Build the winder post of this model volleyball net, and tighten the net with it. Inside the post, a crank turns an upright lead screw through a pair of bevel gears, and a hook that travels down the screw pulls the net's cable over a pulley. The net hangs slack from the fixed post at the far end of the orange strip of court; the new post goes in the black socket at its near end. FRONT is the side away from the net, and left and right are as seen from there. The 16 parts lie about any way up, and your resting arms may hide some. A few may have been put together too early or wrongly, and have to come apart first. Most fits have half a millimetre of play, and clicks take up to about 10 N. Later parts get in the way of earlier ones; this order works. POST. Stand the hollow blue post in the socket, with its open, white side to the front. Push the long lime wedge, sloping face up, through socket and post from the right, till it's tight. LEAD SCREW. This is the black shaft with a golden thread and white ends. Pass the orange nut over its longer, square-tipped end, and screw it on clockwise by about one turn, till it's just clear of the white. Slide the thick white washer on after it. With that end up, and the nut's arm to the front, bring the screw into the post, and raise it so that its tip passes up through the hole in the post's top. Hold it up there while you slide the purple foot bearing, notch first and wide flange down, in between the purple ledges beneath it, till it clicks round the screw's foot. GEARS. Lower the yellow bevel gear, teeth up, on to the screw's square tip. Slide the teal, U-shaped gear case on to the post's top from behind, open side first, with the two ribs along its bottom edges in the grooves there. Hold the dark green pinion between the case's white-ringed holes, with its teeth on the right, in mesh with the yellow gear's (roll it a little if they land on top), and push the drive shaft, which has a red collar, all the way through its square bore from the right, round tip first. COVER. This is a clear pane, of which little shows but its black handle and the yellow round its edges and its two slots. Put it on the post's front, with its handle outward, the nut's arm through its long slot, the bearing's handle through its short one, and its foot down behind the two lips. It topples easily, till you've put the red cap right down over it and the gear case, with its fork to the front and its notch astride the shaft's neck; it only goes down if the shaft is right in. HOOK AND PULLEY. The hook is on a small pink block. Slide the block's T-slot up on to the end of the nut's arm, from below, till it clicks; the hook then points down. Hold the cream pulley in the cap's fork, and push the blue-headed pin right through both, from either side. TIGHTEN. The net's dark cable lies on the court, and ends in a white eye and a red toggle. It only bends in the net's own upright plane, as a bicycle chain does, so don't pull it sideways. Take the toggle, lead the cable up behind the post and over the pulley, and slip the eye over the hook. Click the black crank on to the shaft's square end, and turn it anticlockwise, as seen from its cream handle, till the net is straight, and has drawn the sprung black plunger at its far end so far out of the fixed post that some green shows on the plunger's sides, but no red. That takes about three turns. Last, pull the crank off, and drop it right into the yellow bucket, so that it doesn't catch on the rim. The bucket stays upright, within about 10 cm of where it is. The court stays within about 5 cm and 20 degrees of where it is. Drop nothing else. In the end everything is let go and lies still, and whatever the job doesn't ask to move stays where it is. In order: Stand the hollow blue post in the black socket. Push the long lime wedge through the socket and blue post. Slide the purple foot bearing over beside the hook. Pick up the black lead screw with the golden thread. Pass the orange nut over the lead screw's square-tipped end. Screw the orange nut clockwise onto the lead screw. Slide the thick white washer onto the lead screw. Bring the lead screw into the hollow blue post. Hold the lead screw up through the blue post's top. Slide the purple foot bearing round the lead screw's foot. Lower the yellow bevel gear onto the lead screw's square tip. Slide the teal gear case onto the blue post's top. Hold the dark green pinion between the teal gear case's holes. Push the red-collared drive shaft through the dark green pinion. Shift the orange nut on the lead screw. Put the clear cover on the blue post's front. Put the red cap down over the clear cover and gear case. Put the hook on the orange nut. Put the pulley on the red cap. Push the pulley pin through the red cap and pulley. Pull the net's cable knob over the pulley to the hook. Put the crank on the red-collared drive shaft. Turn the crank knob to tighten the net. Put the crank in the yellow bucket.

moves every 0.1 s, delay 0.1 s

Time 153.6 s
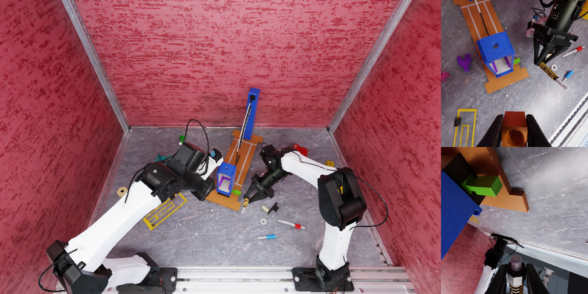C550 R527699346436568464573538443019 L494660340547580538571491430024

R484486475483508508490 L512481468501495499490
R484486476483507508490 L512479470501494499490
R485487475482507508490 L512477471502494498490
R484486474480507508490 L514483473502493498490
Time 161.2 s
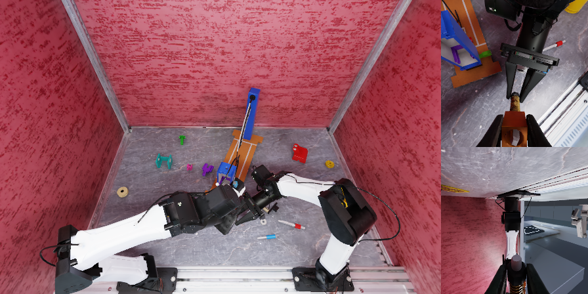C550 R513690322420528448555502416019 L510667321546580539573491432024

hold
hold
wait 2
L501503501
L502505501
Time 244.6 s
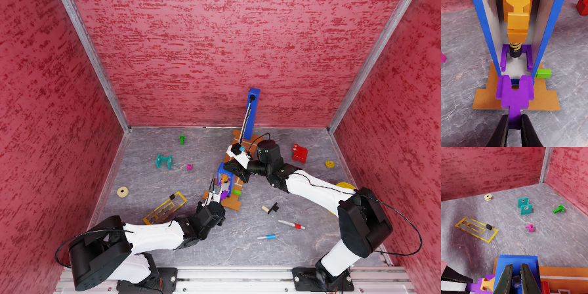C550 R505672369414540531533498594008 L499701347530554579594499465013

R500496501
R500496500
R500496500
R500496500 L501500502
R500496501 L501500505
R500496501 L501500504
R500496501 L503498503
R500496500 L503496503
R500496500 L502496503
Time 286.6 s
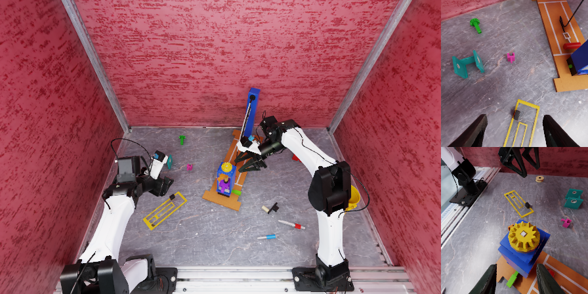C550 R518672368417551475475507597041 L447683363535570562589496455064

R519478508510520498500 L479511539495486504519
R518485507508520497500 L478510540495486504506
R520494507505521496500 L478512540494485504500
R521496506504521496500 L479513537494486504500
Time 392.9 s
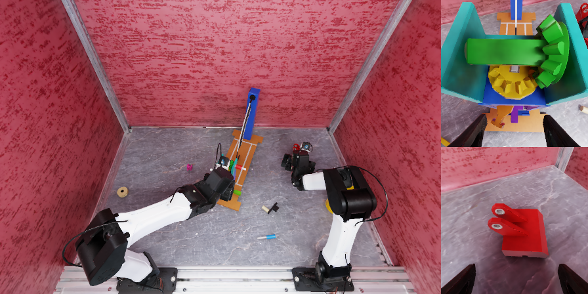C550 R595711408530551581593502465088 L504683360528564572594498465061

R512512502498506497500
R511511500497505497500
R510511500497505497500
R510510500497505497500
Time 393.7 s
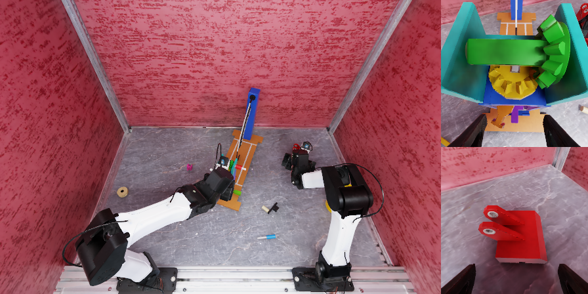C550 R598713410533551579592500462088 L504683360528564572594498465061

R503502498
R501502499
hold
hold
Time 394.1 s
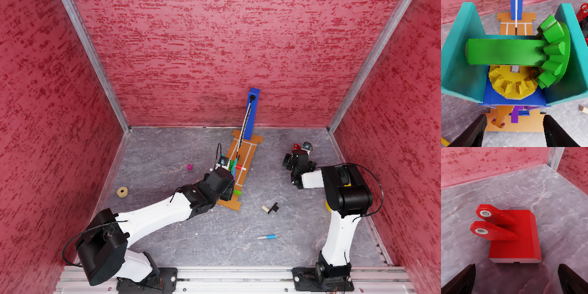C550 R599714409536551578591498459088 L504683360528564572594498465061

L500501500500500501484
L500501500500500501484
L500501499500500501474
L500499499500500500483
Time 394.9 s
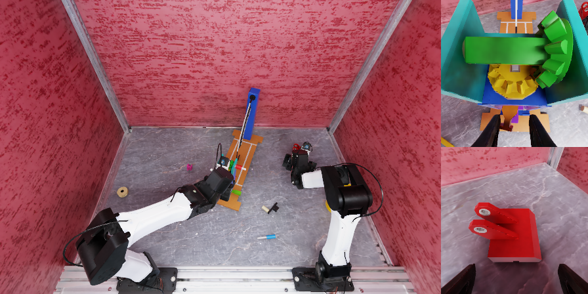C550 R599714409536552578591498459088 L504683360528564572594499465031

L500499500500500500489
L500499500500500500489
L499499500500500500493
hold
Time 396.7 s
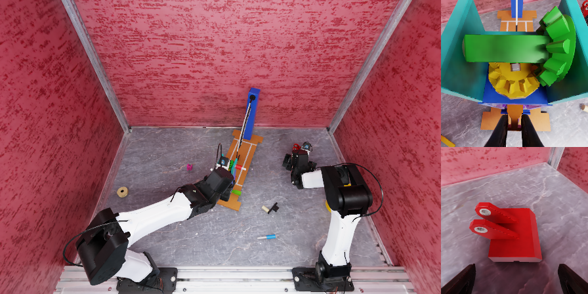C550 R599714409535552578591498460088 L504683360527564571594499465014

hold
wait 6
L501499500501500499514
L501499500501500499514
L501499500500500499509
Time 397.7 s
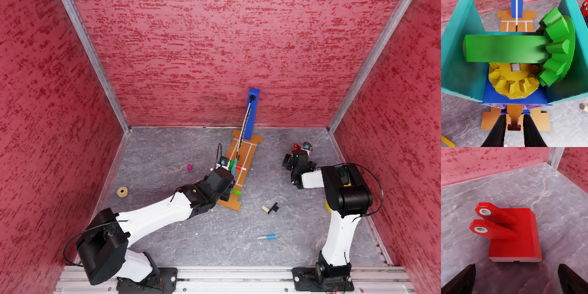C550 R599714409535552578591498460088 L504683360527565571594499465022

hold
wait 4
L499495495
L498491489500501500500
L495486482
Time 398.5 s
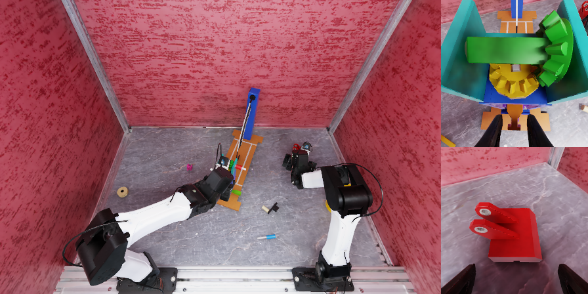C550 R599714409535552578591498460088 L504682359528564572594499465026

L491484477
L492491482
L493499490498499502500
L495506497498498503500
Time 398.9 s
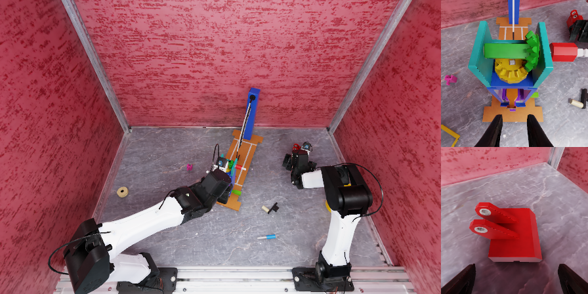C550 R599714409535552578591498460088 L503676354530562572593497464026

L496508498498499503500
L497507499498499503500
L497507499498499503500
L498506499499499503500
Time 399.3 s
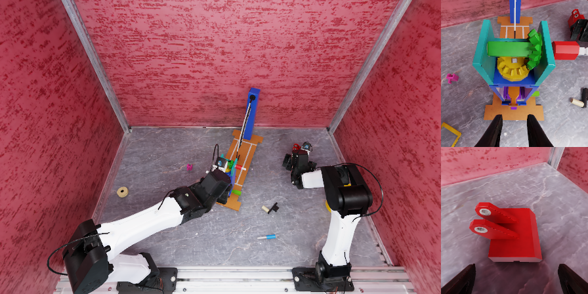C550 R599714409535552578591498460088 L502676354529563572593498464026

L499505499
L500504500
L500504500
L500503500
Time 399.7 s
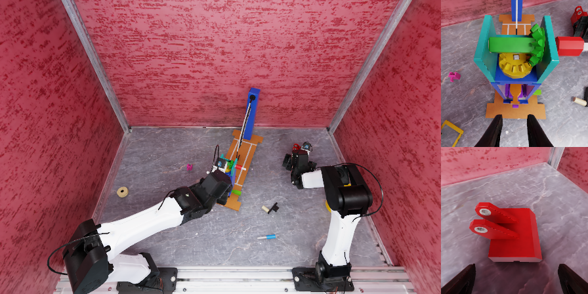C550 R599714409535552578591498460088 L502677354528564572594499465026

L500502500
hold
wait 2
L487508501495502503509
L474515502491505506509
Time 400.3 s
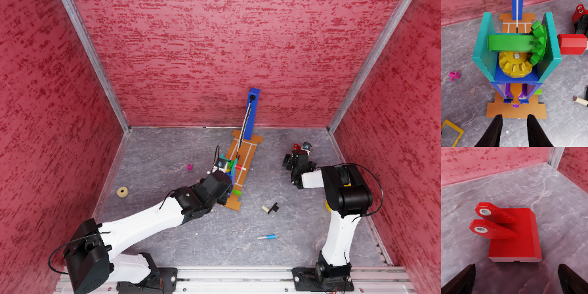C550 R599714409535552578591498460088 L502677354527564572594499465028

L477514500491505505505
L473517496489508507500
L471520491488512507500
L472520491488512507500
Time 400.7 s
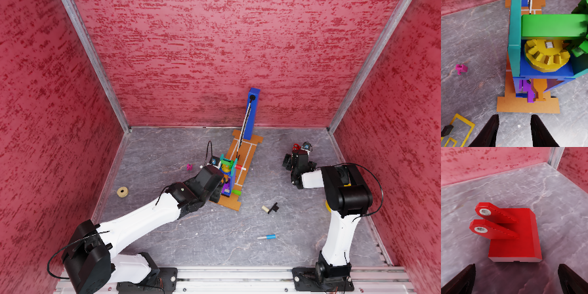C550 R599714409535552578591498460088 L493682356524573565593502464034

L467522492486513509500
L468522491484515509500
L474518491486513508500
L474518493485514508500
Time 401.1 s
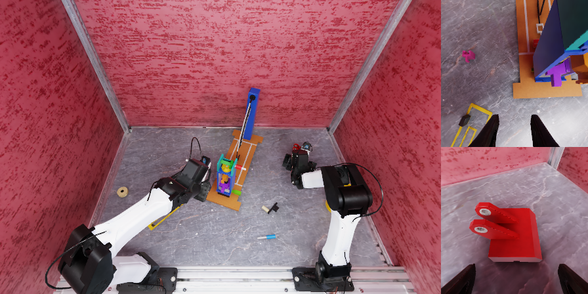C550 R599714409535552578591498460088 L479688356519582553591505459034

L474517495484516508500
L481512496487514506500
L477512496486514507500
L476512496484516507500
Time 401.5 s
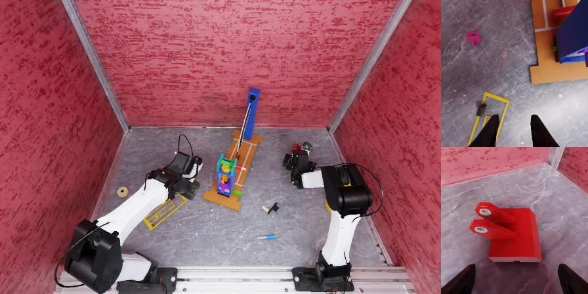C550 R599714409535552578591498460088 L471693356515590540587507451034

L469513499481516509500
L463515500480516510500
L464516496479517510500
L465516494479517509500
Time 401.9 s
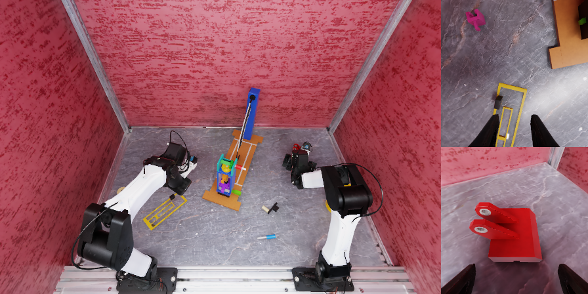C550 R599714409535552578591498460088 L460696360509597524582507443034

L476511491483514506500
L483513490487512504500
L487514490489510503500
L487516493491507503500
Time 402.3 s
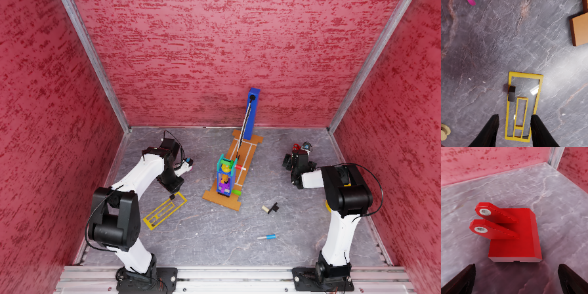C550 R599714409535552578591498460088 L453701360503599510575504434034

L488515496492506502500
L490512497493505501500
L494507497495504500500
L497506497497503499500
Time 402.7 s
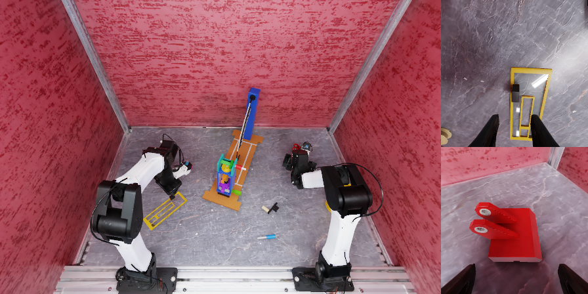C550 R599714409535552578591498460088 L449706360500600503572502431034

L499506496498502499500
L499508496498502499500
L499511494497501499500
L499514493496501499500
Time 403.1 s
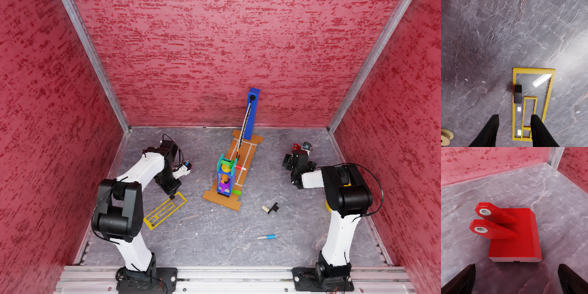C550 R599714409535552578591498460088 L449706361499600503572503430034

L499514492496501498500
L500511492496501498500
L500507492497501498500
L499506492497501498500
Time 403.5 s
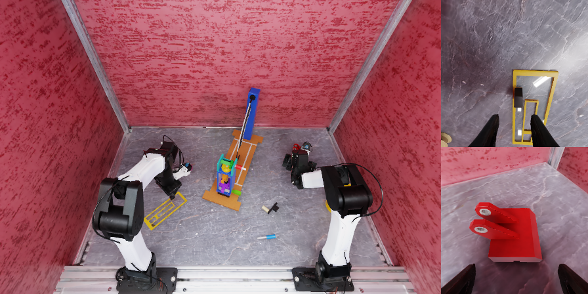C550 R599714409535552578591498460088 L449708361499600503572503430034

L499506492496501498500
L499506491496501499500
L500505493497501499500
L501504494497501499500
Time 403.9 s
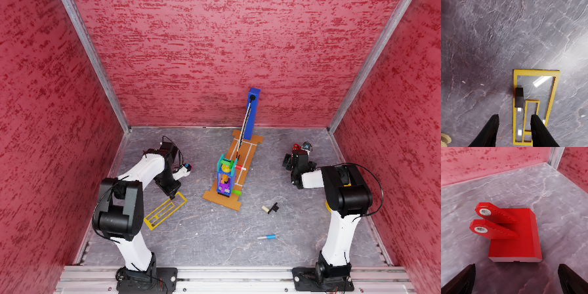C550 R599714409535552578591498460088 L448709360499600502571502430034

L501502497
L502500498
L502500499
hold
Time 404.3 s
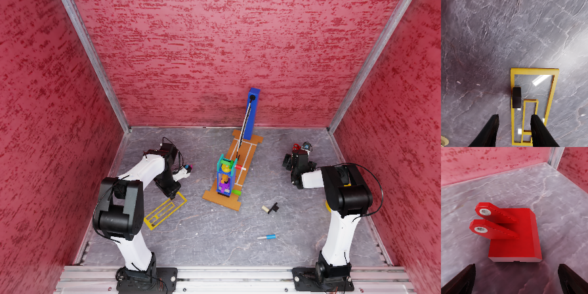C550 R599714409535552578591498460088 L448710360500600501571501429034

hold
hold
hold
hold
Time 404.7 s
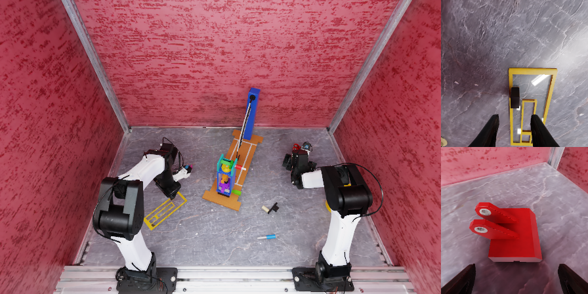C550 R599714409535552578591498460088 L448710359500600500571500429034

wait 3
L500507502
L501513502500500499500
L501517502
L501519500
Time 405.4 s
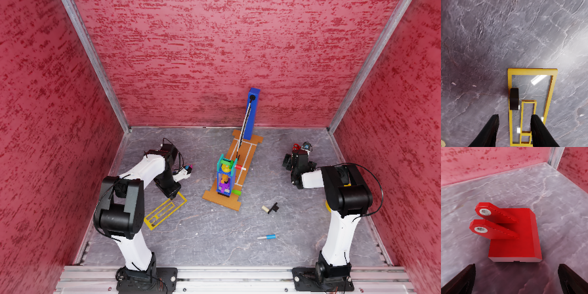C550 R599714409535552578591498460088 L449711359500600499571499429034

L501517500
L501515501
L502513501
L502512501
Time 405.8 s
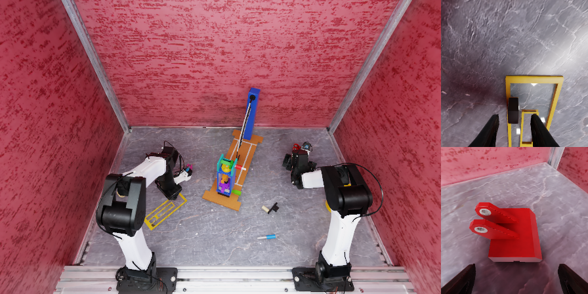C550 R599714409535552578591498460088 L449716359501600499571499429034

L501512500
L501512500
L501510500
L501508500
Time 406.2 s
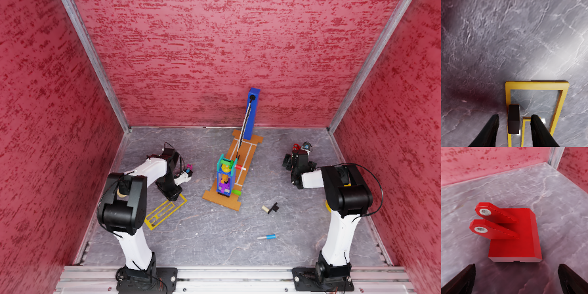C550 R599714409535552578591498460088 L449718359501600499571499429034

L501505500
L501505499
L501504498
L501504498
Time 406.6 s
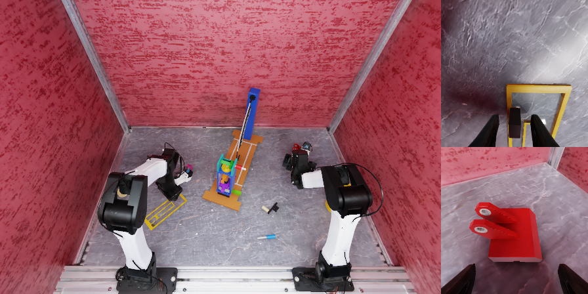C550 R599714409535552578591498460088 L449719360501600500571499429034

L501503498
L501502499
hold
hold
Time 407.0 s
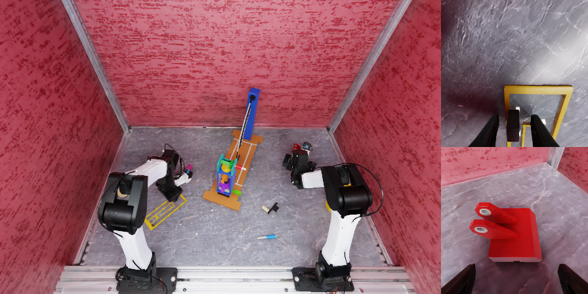C550 R599714409535552578591498460088 L449720359501600499571499429034

L500500500499500500466
L500500500499500500466
L500500500499500500484
L500499500499500500489
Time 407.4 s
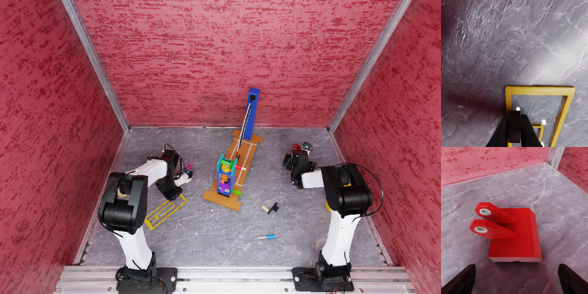C550 R599714409535552578591498460088 L449720359501600500571499429012

L500499500499500500489
L500499500499500500489
hold
hold
hold
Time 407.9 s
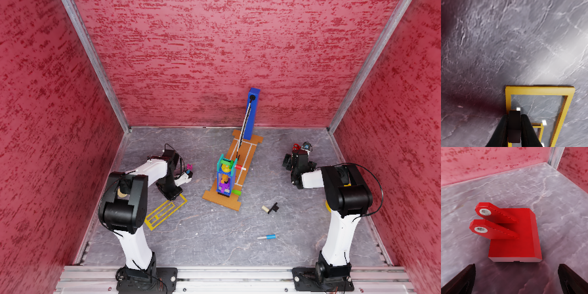C550 R599714409535552578591498460088 L449720359501600499571499429012

hold
hold
R503504506
R505507511501500500500
R506509513
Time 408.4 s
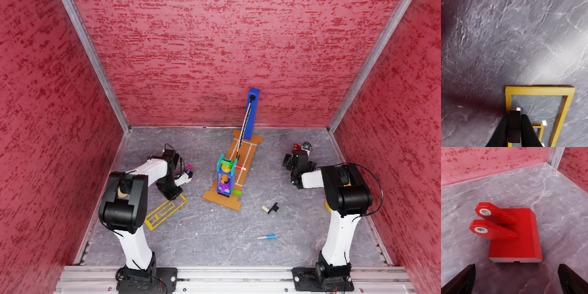C550 R599715411536552578591498460088 L449720359501600499571498429012

R507508512
R506505511
R505502511
R504502510
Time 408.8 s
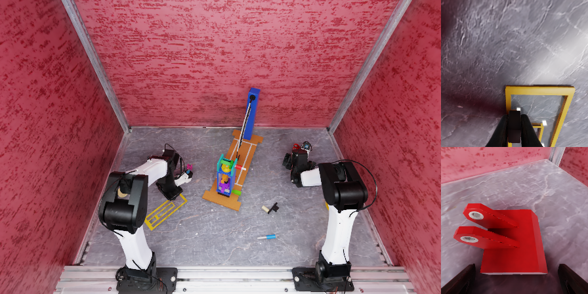C550 R601718414536552578591499459088 L449720359501600499571498429012

R503502507
R504503507
R504504507
R504503506
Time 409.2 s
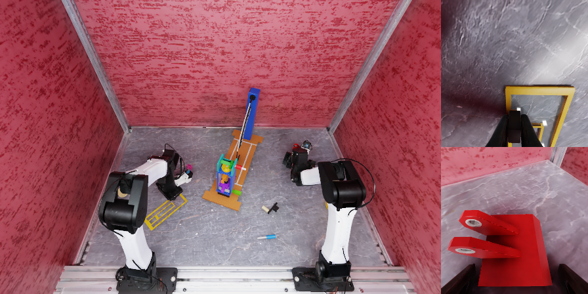C550 R601719416536551578591500459088 L449720359501600498571498429012

R503502504
R501500502
R501500502
R501500502
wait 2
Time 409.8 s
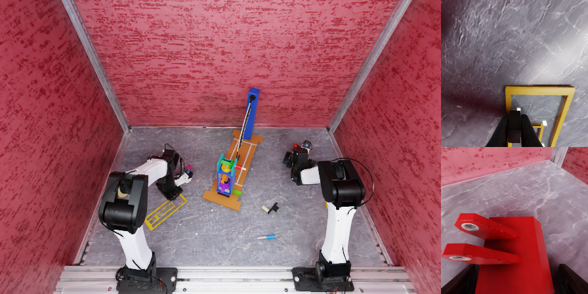C550 R602719417536551578591499459088 L449720359501600498571498429012

hold
R501501500500500499460
R500500500501500499460
R500500500501500500460
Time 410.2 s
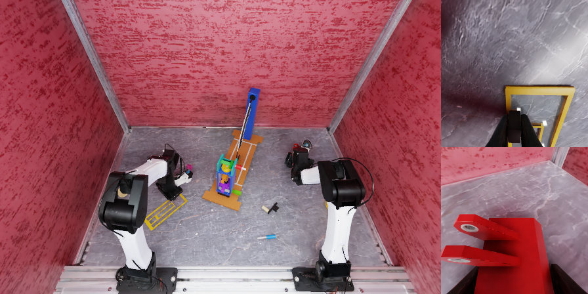C550 R602719417535551578591498460068 L449720359501600498571498429012

R500500499500501500460
R500500499500501500460
R500500499500501500460
hold
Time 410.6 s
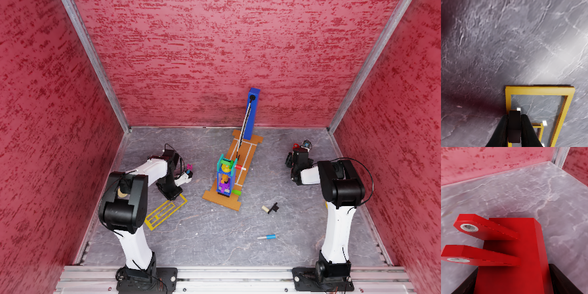C550 R602719417536551578591498460065 L449720359501600498571498429012

hold
hold
hold
hold
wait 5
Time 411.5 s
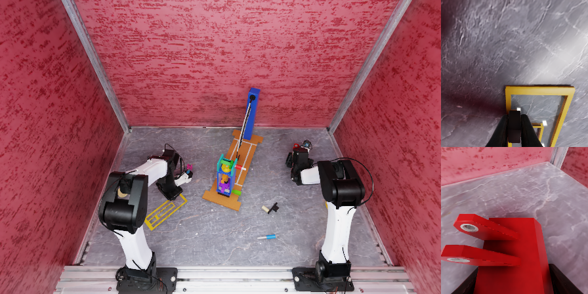C550 R602719417536551578591498459065 L449720359501600498571498429012

hold
R500492499 L500491500
R500484499 L500482500
R490467495500495500490 L506467498505499497490
R481450490500490500490 L512456495510498494490
R472443486501485500490 L517457492514496491490
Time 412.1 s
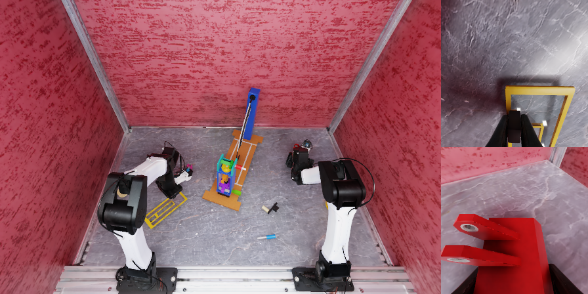C550 R602718416536552577591497459065 L449715360502600500571499429012

R462445485502480500490 L522466490516496488490
R461460485501479500490 L522483488512496488490
R460472482499478499490 L523490490512495488490
R460475480498478499490 L524487497515495487490
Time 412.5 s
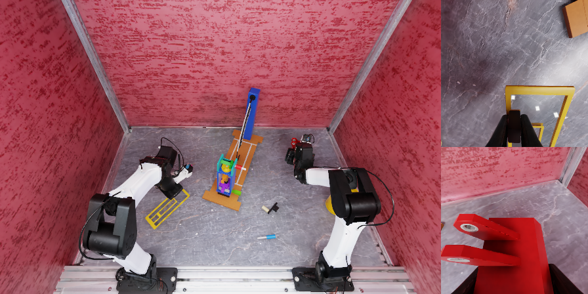C550 R593702411523551583597499474065 L454705356509598515573504432012

R462473482499479499490 L523485500516495487490
R460466483501478500490 L524481503518495486490
R459463482502477500490 L525481504519494485490
R461467481501478500490 L524482503518495486490
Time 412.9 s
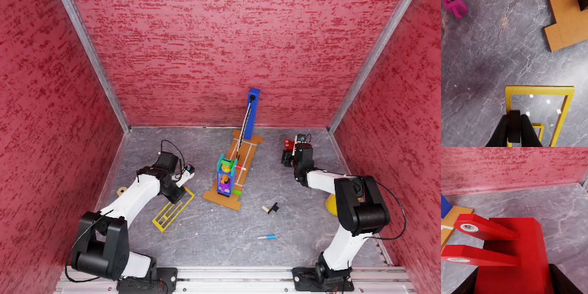C550 R584697407510552585599499489065 L459701354516595528576506435012

R460468479501477499490 L524481503518495485490
R459469478500477499490 L525479505519495485490
R462472478500478499490 L523480505519495485490
R460471477500477500490 L524478506520495485490
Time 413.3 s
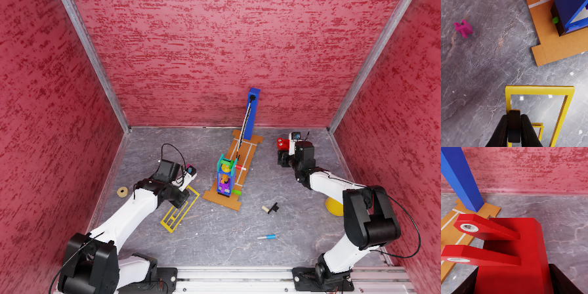C550 R574689402495552585600499507065 L465698352524588542578508438012

R460469477501477500490 L523476507521494485490
R461468479501478500490 L522476508520494486490
R460463479503477500490 L521474508521493485490
R458458479504476501490 L520472509521492485490
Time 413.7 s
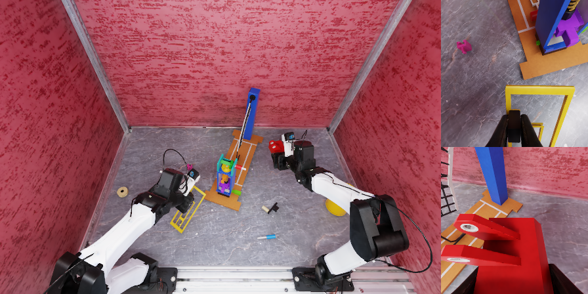C550 R564684395479555581597499526065 L472694350533577555581508441012

R461458480504477501490 L518473508521492485490
R460456479504477501490 L518470509522492484490
R459456478504476501490 L518469509523492484490
R461459477504478501490 L517469509522492484490
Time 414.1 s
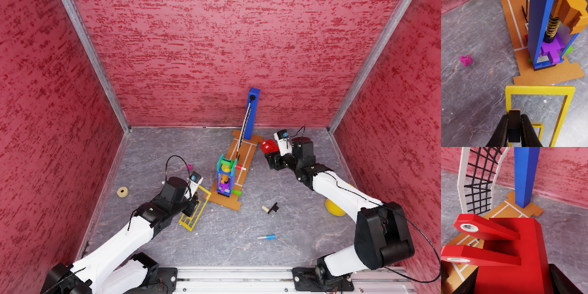C550 R553676391465555576590499543065 L478691348537565566583508445012

R461459475503477502490 L517466509523492483490
R460459473503476502490 L517464508523491482490
R463461475503477502490 L515464507522491482490
R461461473504476502490 L514462507523491481490
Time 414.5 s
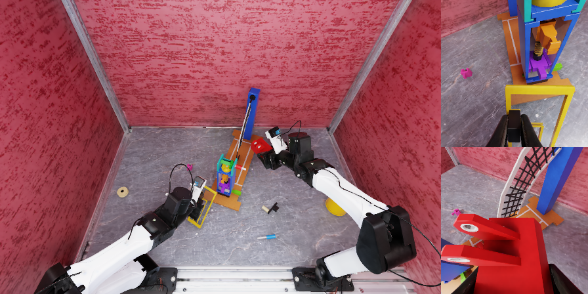C550 R543669386451555568581500558065 L484687347540552576585509449012

R459462470504476502490 L512461507524490480490
R463465472504477502490 L511462506523491481490
R461467471504476502490 L510460505524491480490
R460471470503475502490 L510460504524490479490
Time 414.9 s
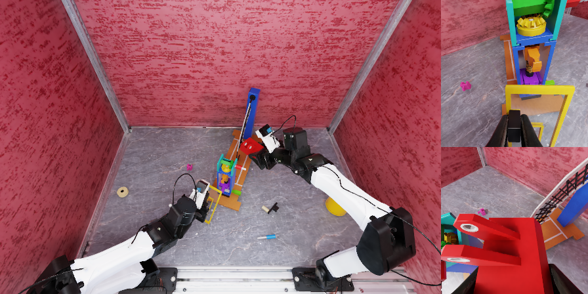C550 R534662381441555560571500570065 L488684347541537583588509453012

R463476473502478502490 L508463503522491480490
R463484474502478502490 L507463508521492480490
R467491477501480501490 L505461512520492480490
R470493478501481501490 L505463512518493481490
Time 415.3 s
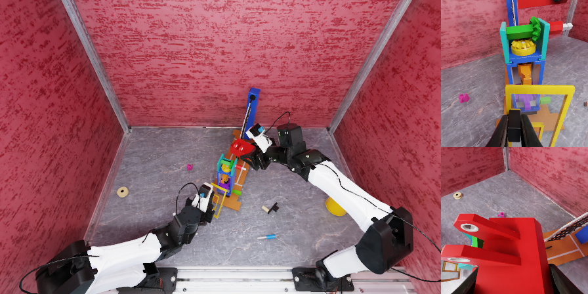C550 R523658375431554548556499583065 L493681348539520590591507459012

R473491480502483502490 L504464510517495483490
R479488483502486503490 L502466506515496485490
R481487485503487503490 L500469506512497487490
R483487487503488503490 L499473506510498489490
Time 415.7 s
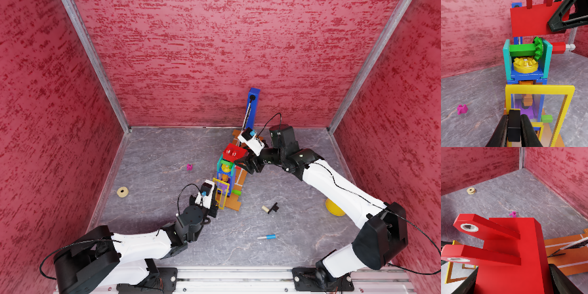C550 R518658372427554541549499587065 L495678351537511592592505462012

R483487487503488503490 L499475507508498490490
R484488487502489503490 L501477508507499491490
R484488487502489503490 L501476509507499491490
R484488487502489503490 L501475510507499491490
